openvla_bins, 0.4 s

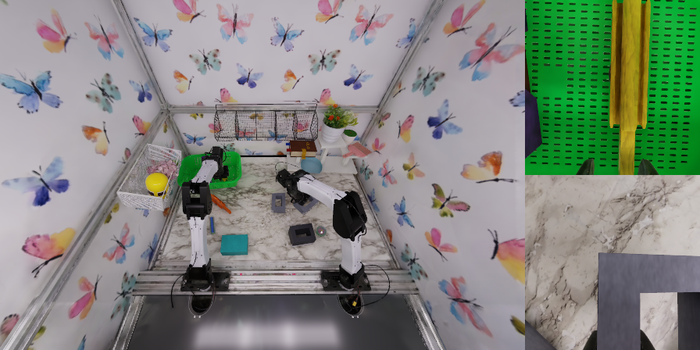R 208 126 910, 39 36 84, 63 55 -54, 20. L -249 6 1052, -7 29 95, 98 -14 11, 31. Camera 888, 0 -64 -77

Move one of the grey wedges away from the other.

200 132 123 130 174 182 0 128 128 128 128 128 128 84
